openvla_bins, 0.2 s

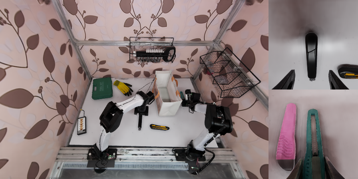R 458 106 1016, 3 -9 100, 100 2 -3, 34. L 54 201 888, 0 63 78, 99 9 -7, 60. Camera 891, -1 -62 -78

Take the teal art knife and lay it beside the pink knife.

128 130 133 128 128 129 0 128 128 128 128 128 128 166
